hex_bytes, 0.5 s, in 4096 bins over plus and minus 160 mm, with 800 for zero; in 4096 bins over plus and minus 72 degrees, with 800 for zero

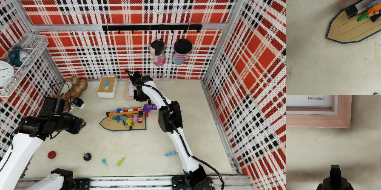R -14 803 627, -5 96 26, 100 5 1, 21. L -308 647 367, 20 84 51, 91 3 -42, 43. Camera 879, 0 77 64, 100 1 0

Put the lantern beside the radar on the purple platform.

8167B16F2849813807FFF8E882C75083486C7F78C8
